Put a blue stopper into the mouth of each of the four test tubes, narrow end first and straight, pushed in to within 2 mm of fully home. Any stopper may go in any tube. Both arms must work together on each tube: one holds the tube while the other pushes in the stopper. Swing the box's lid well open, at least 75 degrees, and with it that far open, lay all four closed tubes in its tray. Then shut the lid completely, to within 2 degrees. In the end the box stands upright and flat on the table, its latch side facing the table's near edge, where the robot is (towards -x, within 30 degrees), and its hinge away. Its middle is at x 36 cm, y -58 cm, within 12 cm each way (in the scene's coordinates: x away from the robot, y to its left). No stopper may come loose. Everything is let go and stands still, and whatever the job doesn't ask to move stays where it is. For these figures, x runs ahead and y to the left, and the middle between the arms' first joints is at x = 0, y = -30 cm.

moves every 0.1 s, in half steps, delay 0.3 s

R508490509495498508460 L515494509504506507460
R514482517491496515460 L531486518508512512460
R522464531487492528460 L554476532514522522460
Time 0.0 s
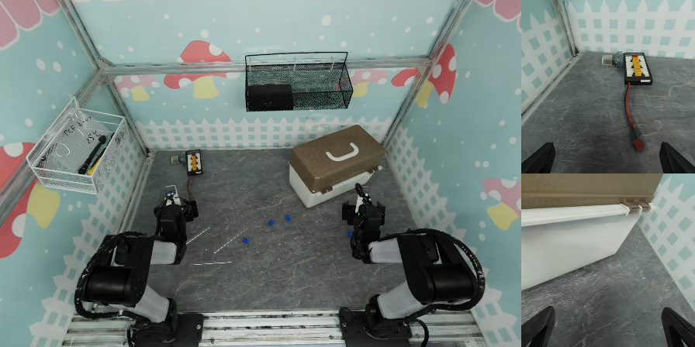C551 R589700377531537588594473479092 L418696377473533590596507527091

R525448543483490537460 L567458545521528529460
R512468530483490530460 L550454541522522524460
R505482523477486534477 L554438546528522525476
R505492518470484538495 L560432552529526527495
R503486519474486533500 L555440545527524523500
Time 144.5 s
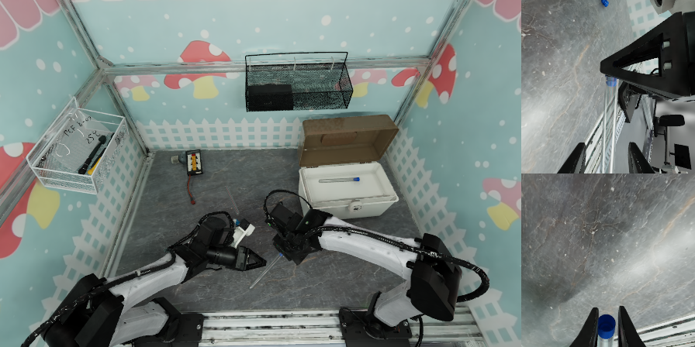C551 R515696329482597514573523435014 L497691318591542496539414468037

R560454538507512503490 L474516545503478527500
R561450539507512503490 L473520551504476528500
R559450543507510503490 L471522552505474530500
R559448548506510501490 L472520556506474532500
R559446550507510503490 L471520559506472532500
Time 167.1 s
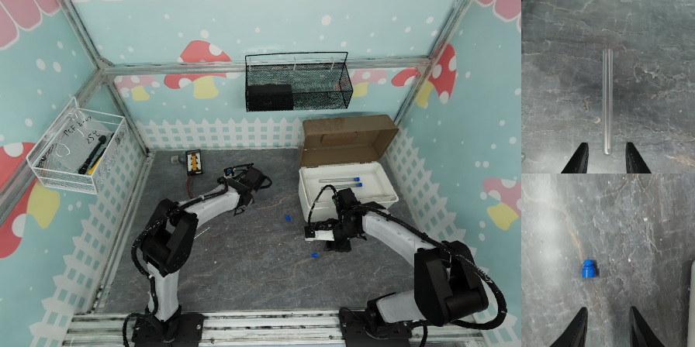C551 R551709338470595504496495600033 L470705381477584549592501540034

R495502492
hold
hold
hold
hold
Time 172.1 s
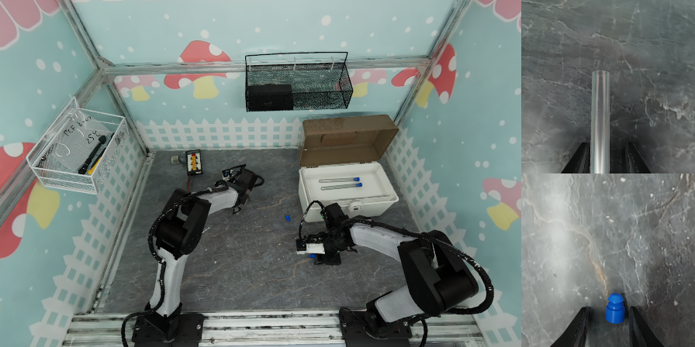C551 R544721331466594499496499600023 L466721394478583551592500540024

R511510502498504494487 L497508492496500500488
R511510502498504494487 L498508494496500500488
R511510502500504496490 L498506494496500500488
R511510502498504494490 L498506494
R511510502498504494490 L498506494
R510510501498504494490 L498506494
R511510502498504494490 L498506494
R511498502498504494490 L498494494
R511488502500504496490 L498480494
R511466502500504496490 L498458494
R509442503500504496490 L498434494
R497420509510496501490 L508414471498510497490
R483408518519488504490 L519394452503520493490
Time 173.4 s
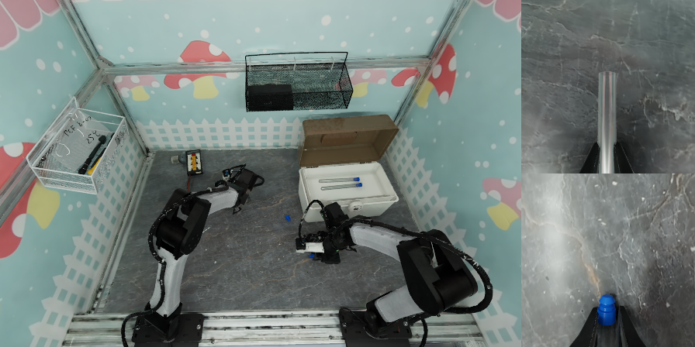C551 R544720331467594498496501600014 L466721393477584549592501540013

R476426515523480506490 L530390436509530487490
R472444511526476507490 L541388438515536483490
R476460511524478508490 L551398458519534481490
R474460515526476512490 L556404464522536479490
R470458519530476514490 L557406466524536478490
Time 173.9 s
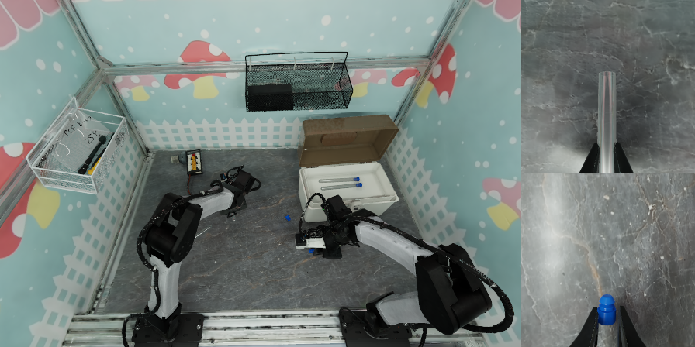C551 R541709332464593503488492599014 L464716379481589542595506530013

R468460521530476514490 L552410466524534478490
R464458521531476516490 L558402468525534477490
R462458522531474516490 L559402467526536474490
R464460521530476517490 L556408469525534477490
R462456522532476517490 L556408464524534475490
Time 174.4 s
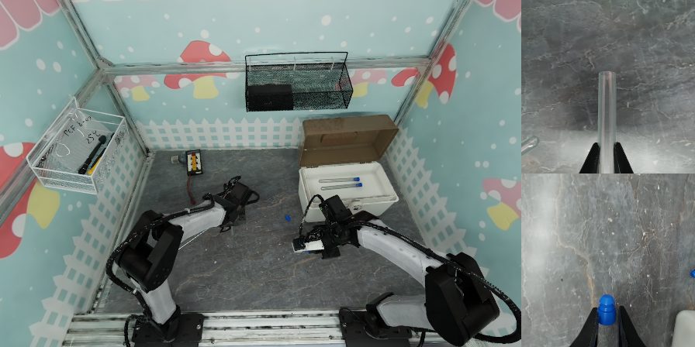C551 R536704332458590508475480595014 L469711365496591541600501509013

R460452523534474519490 L558410460524536475490
R462454519532476517490 L553414461523532476490
R461454520532476517490 L553412457520534475490
R459452521532474517490 L552414452520536475490
R464454521532476517490 L549418454518532476490
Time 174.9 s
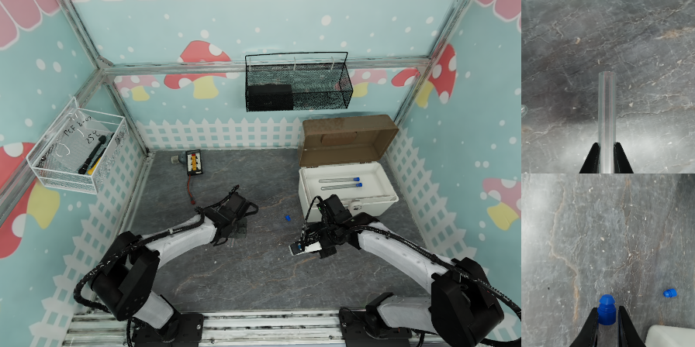C551 R531700333450586512463466586014 L475706351511591540599493488013

R462450522534476519490 L549420447518534476490
R457446523536474519490 L550420444517534475490
R459448521534476519490 L545424448515532476490
R459446521534474519490 L545422445515534476490
R459442524535474521490 L548422441514534474490
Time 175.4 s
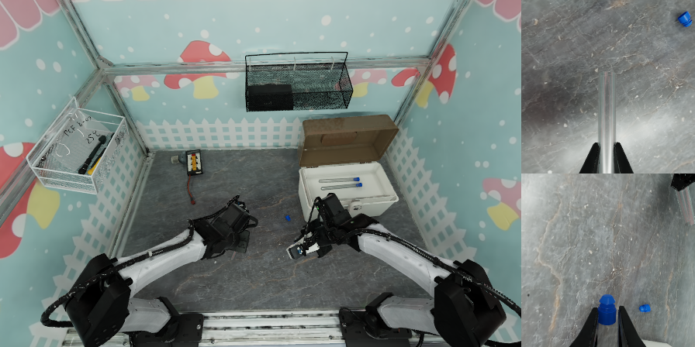C551 R526697334442580514453453575014 L481701338526590536594486468013

R459442524535476521490 L544426443515532476490
R457442523534478519490 L542426447514530474490
R461446520531482518490 L538430456515526476490
R462448519527484516490 L536432460514524477490
R468450521524488515490 L534434468514520477490
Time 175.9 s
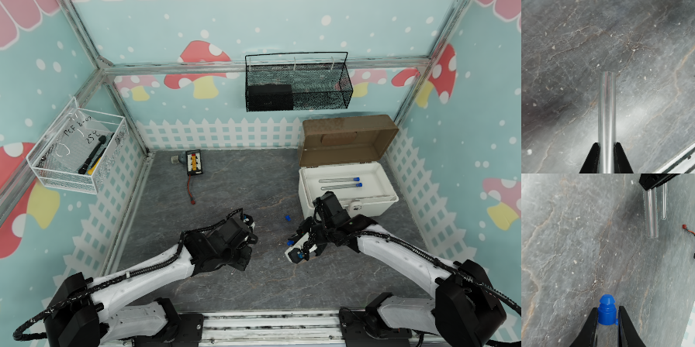C551 R521693334435574514447441561014 L486696324537588528584481449013

R472454520520492513490 L530438481514514477490
R474458515519494511490 L531438489514512477490
R472462508516496511490 L533440496514510477490
R471462507515498509490 L532438498515510476490
R474464507513502509490 L533436500515508476490
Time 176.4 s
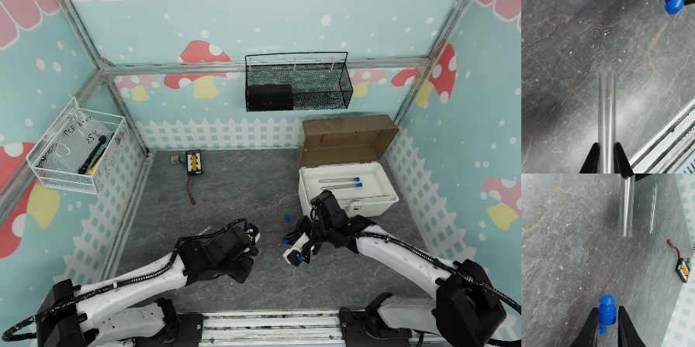C551 R517691334431571514444435552014 L489694316542588523577479440013

R478466510513504509490 L534436502515508476490
R481468512513508509490 L536434501514508474490
R484468515513508509490 L535434503516508473490
R489470516512508507490 L533434507517506475490
R495474518510508505490 L533434510517504475490
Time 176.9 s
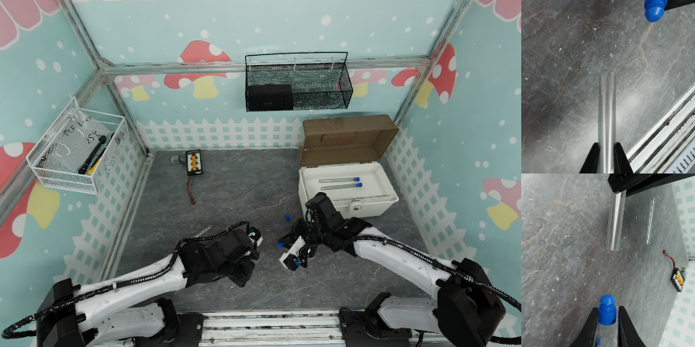C551 R513690331429569512443433548014 L490694314543588520575478437013

R496476519510508505490 L531434511517504475490
R495476518510508505490 L530434514517502475490
R495474518510508505490 L530434514517502475490
R495474518510508505490 L528438513515502476490
R496476517509506506490 L525448513511500481490
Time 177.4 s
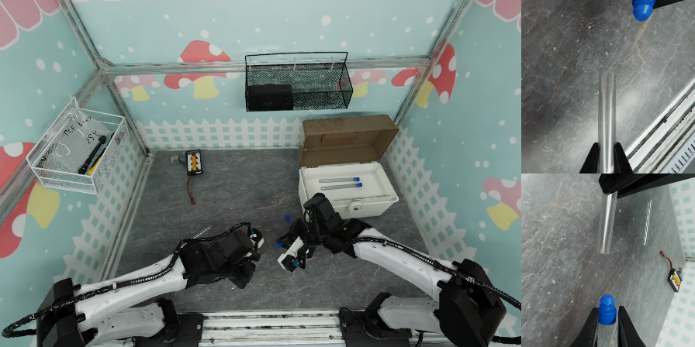C551 R512689331429569513444433548014 L491693313545587520573477435013

R497484514506504506490 L518466510509500487490
R498490508 L509486506504500495490
R499494506
R500496504
hold
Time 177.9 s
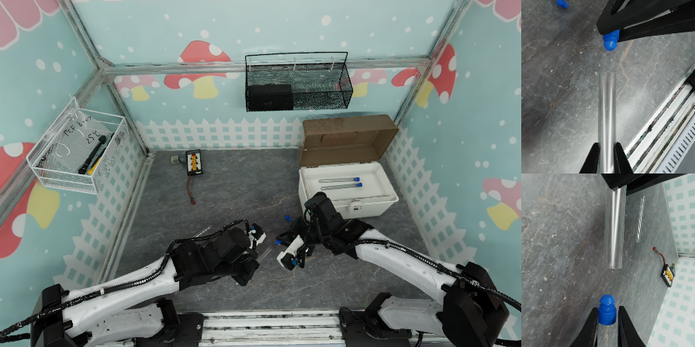C551 R511687333427567517447430547014 L494686314553581524570474433013

hold
R497496495
R492494491
R492494491
R490496488
R488496489
R487498487
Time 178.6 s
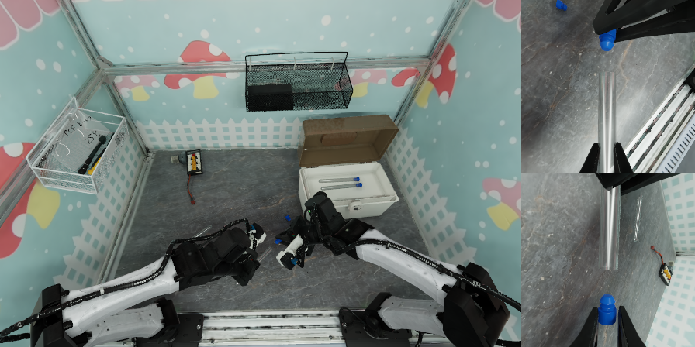C551 R511686332427566518447429547014 L495686314554581524570474433013

R487498487
R492498491
R494500494
hold
R498502497
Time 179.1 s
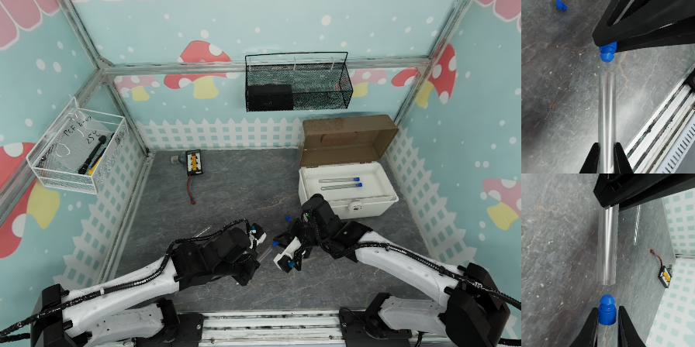C551 R509686330427566518447429547014 L495686314554581524570474433013

R498502497
R498502497
R498502497
hold
hold
hold
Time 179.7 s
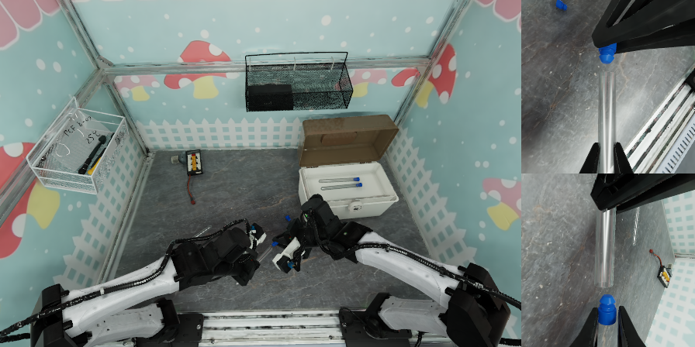C551 R509685330427566518447429547014 L494686314553581524570474433013

hold
R500504496
R497508492
R498508494
R501508494
R504508495
R504508495
R504508495
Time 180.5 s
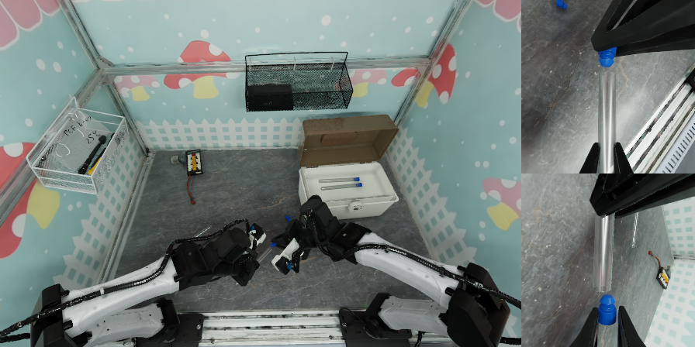C551 R508685330427566518448428546014 L494686314553581524570474433013

R504508495
R503506498
R502504499
hold
hold
hold
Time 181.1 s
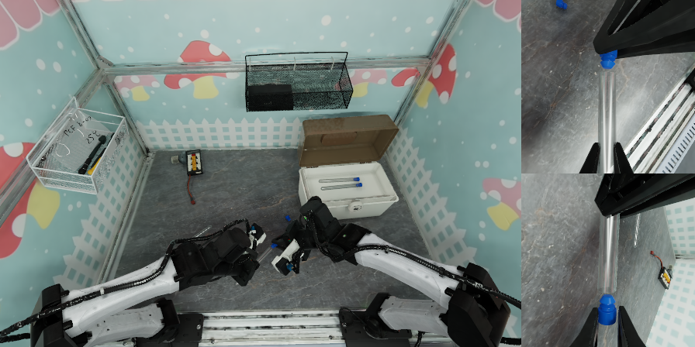C551 R508686329427566518447429547014 L494686314553581524570474433013

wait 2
R498500497
R494498494
R491498489
R489498490
R489498490
R489498490
R488498489
R487498487
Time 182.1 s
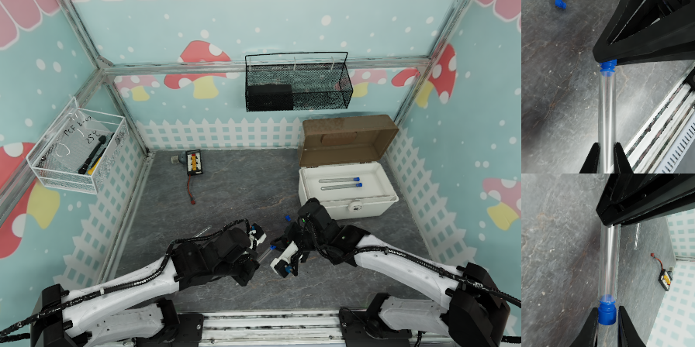C551 R507686327427566518447429547014 L494686314553581523570474433013

R488496489 L504498502
R488494489 L504496502
R489494490 L505494504
R489494490 L505494504
R489492490 L505494504
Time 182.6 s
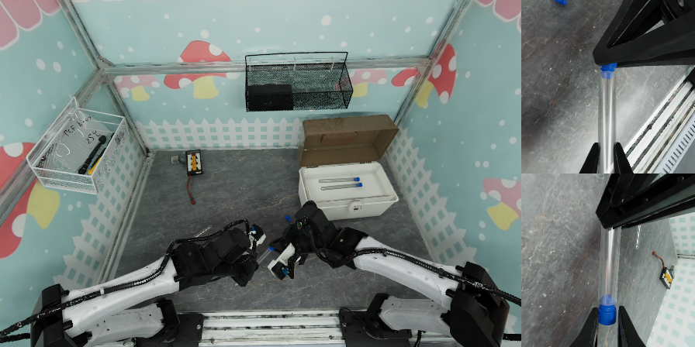C551 R506687327429567520447430547014 L494687314552582523570474433013

R489492490 L507494503
R489494490 L505494504
R492492491 L505494504
R492492491 L505494504
R492494491 L505494504
R492494491 L505494504
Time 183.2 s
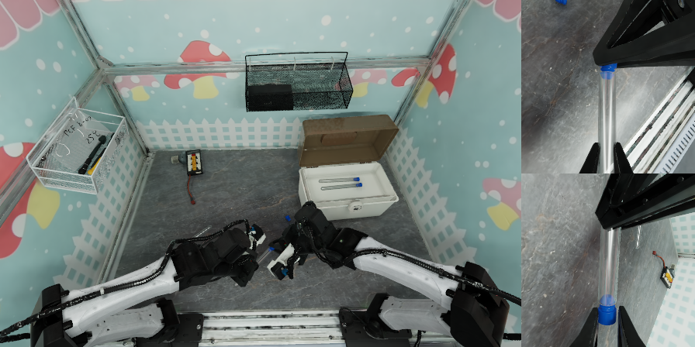C551 R506687327429567520447430547014 L494687314552582523570474433013

R493494493 L505494504
R493494493 L505496504
R493494493 L505494504
R493494493 L505496504
R493494493 L505496504
R494494494 L505496504
R494494494 L505494504
R494494494 L505496504
R494494494 L505496504
R495494496 L505496504
R496496498 L504496502
R496496498 L504496502
R496496498 L504496502
R496496498 L504496502
R496496498 L504496502
R496496498 L504496502
R496496498 L504496502
R496496498 L502496503
R497496499 L502498503
R497496499 L502498503
R490494485497494502490 L517482515506498491490
R484494472496488505490 L530466528513496482490
R477490457493482507490 L540448541520494475490
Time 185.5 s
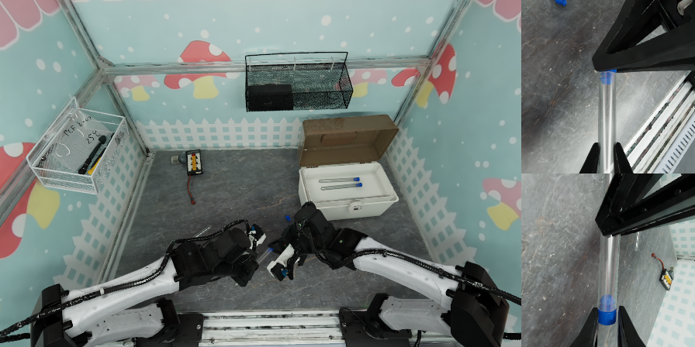C551 R505687326429567519447430547014 L494687314552582523570474433013

R470486446490476511490 L554432551526494467490
R470486446490476511490 L552432552526494467490
R470486446490476511490 L554432551524494468490
R477490460493482507490 L542450540518496476490
R484492472496488505490 L533464529513498482490
R484492475496488505490 L529466527514498484490
R488494481498492504490 L522476519510498489490
R491494489499494503490 L515484512506500494490
R494496494499498503490 L509492506504500495490
R497496499500498500490 L505496504502500499490
L504498502
R499498503500500500490 L500502500498500501490
R502498506502502499490 L497506495498502504490
R503498508 L494506494
R499498503 L499502498498500501490
R497498499500500500490 L502498503500500500490
R497496499 L504498502
R497496499 L504498502
R497496499 L504498502
R497496499 L504498502
R497496499 L504498502
R497496499 L504498502
R497496499 L504498502
R497496499 L504498502
R497496499 L504498502
R497496499 L504498502
R497496499 L504498502
R497496499 L504498502
R497496499 L504498502
R497496499 L504498502
R497496499 L504498502502500499526
R497496499 L504498502502500499526
L502498503502500499521
R521510532505514492490 L482516490495500508500
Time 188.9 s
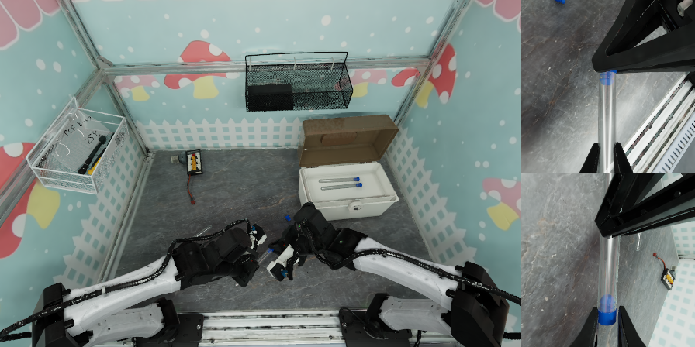C551 R505687325428567518447430548014 L494687314552582522570474433017

R525516539506518487490 L472530482491500515500
R525516536506518487490 L471532481491500515500
R520516528506514487490 L472530482491500515500
R516514521505512490490 L474528486491500513500
R511508517505508492490 L478522488495500510500
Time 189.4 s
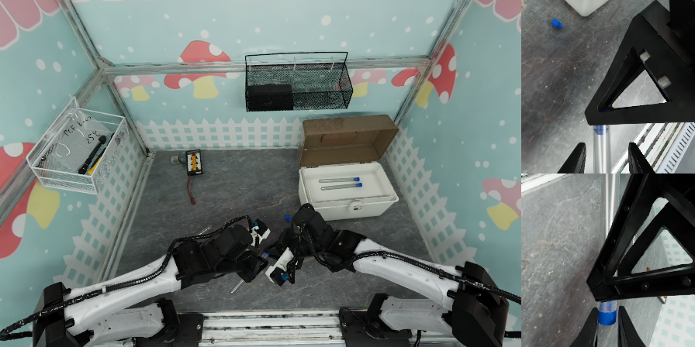C551 R502685322424564513448428546014 L498683316558578526568472432038

R506506510502504496490 L477504486495500508500
R503502505 L474484486
L468460483
L465440482
R521498510496504498490 L462446496498494501500
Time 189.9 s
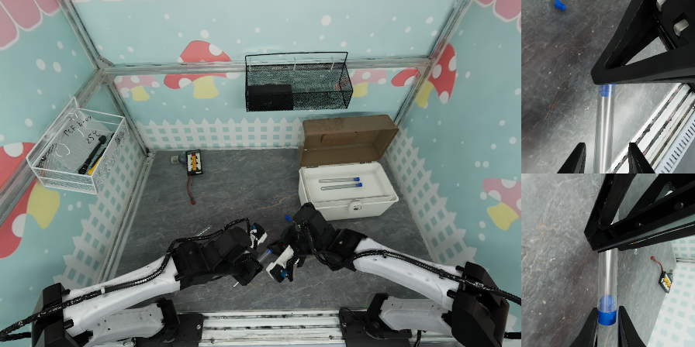C551 R505686325428567518447430547014 L493685313552582523570474433038

R545494521492508495490 L459464510495488508500
R567490531487512494490 L453490519491482515500
R576484525485510495490 L449498521487480518500
R573482517483508496490 L453498523487480518500
R573484510481506496490 L451496524487478518500
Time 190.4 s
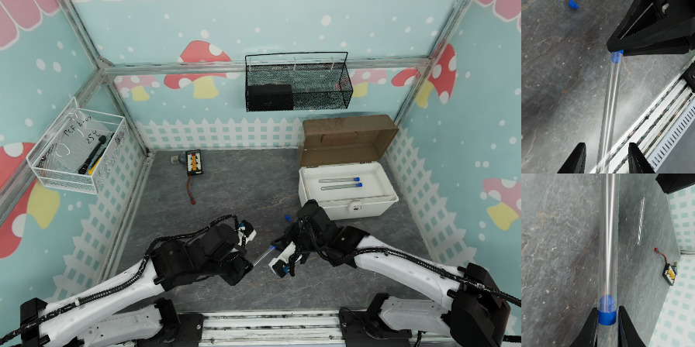C551 R511687330431569522448432552014 L486679313549584524574475437038

R574484507481506496490 L451496524487478518500
R574482507479506497490 L450496525489478519500
R548488493483500499490 L466494517491484513500
R545482492482498497490 L466494517491484513500
R549480495479500497490 L460494519491482515500
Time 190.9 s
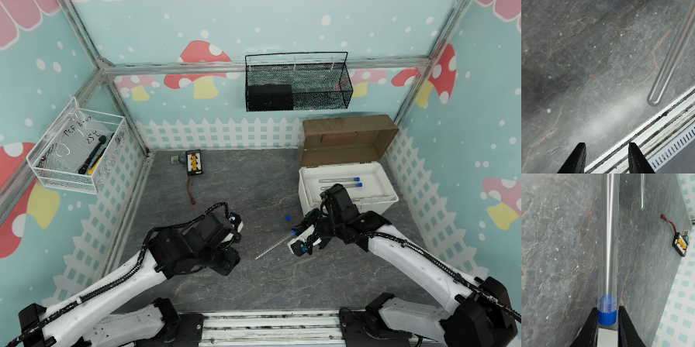C551 R529681340438574526454439565014 L474680318533591523586480453038

R561472506477506498490 L451494527490478518500
R546484497480502499490 L465494520493484514500
R540482488477500498490 L464496518493486514500
R543474489477502498490 L460494519491484515500
R551460498476506499490 L450494525489478516500
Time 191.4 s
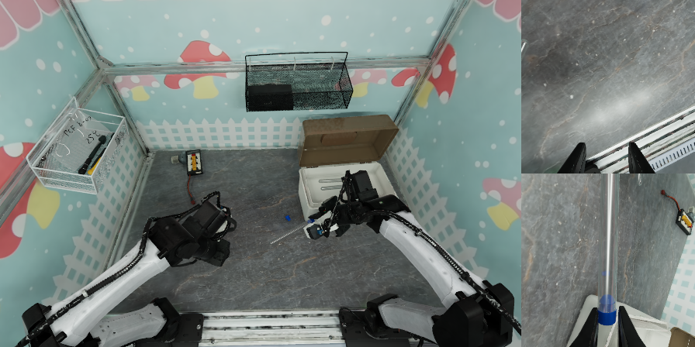C551 R539675346442577527458443571014 L467680321523595521592486464038

R538474492481504500490 L462494519493484514500
R534476486477502501490 L461496518491486515500
R536474486474504500490 L458496520491484515500
R548458500474508500490 L448494526489480519500
R534472494479504501490 L461496518493486514500
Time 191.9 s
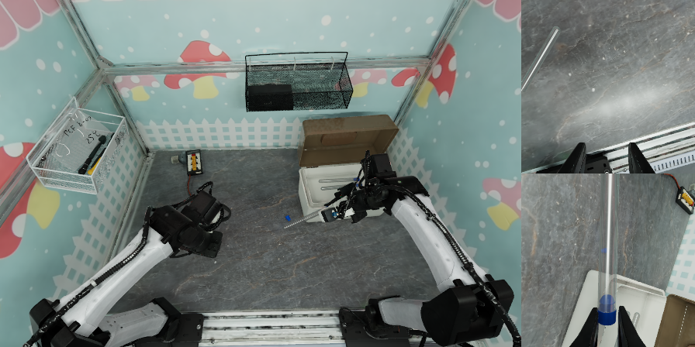C551 R549668349446580526460449576014 L460681324513598517597492475038

R536484493474504500490 L479494509495494510500
R542492499471508500490 L491494501
R554486518470512498490 L495492503
R559504526472514497490 L499494506
R555520526471512495490 L499494506
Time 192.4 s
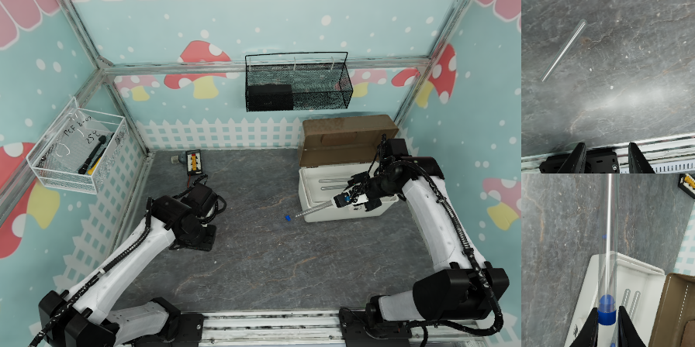C551 R560659357450584523466457584014 L454681327504599513599498484038

R552534529469514496490 L499496506
R548544534472514497490 L499496503
R543552537475512497490
R540558536475512497490
R525542520480508499490
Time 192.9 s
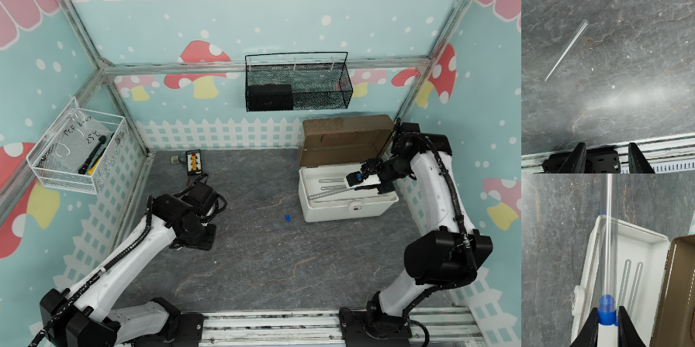C551 R571661367456587520474466590014 L454680328503599513599499484038

R524544523480510499490
R525546527480512499490
R534556542480514499490
R525550524481512500490
R524556523481512500490
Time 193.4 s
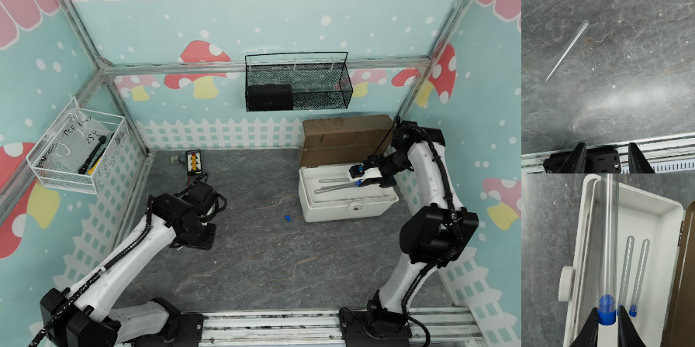C551 R579669377460590516478474594014 L453680328503599513599499484038

R523556525483512499490
R524560534484514498490
R520572523484512501490
R510570508487508501490
R503562498489506502490
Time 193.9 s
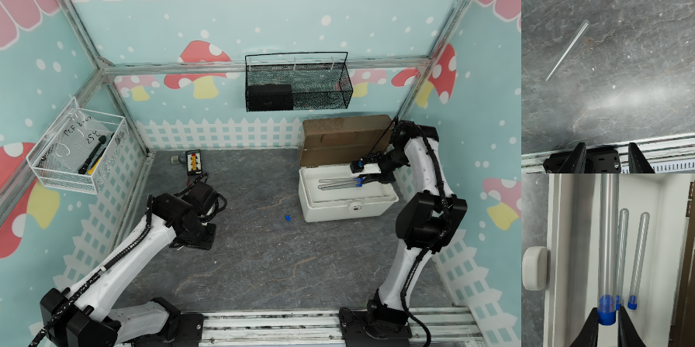C551 R585679385463592512484481597014 L453680328503599513599499484038

R498556494489504502490
R497550492491504504490
R496544491491504504490
R494544487491504504490
R494540487491504504490
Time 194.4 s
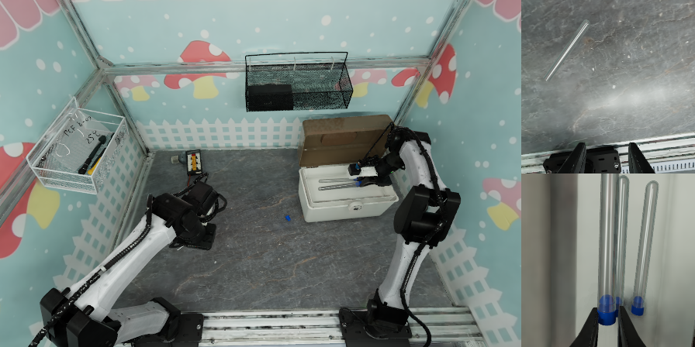C551 R586687387464593512485482597014 L453680328503599513599499484038

R494532487491502504490
R494526487491502504490
R495530484491502504490
R494532483489502505490
R493530481489502505490
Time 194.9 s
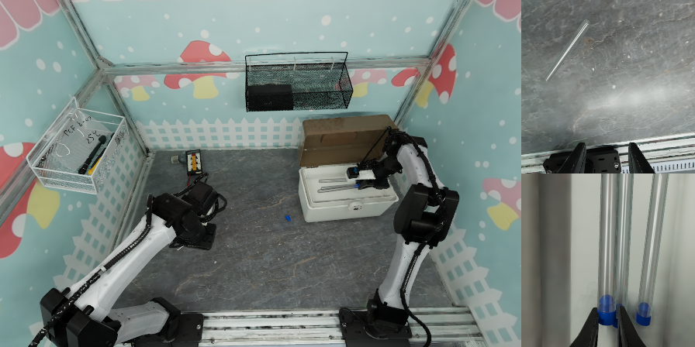C551 R586691388464593513486481597014 L453680328503599513599499484038

R494522483491502504490
R493520481489502505490
R493518481489502505490
R493518481489502505490
R493516481489502505490
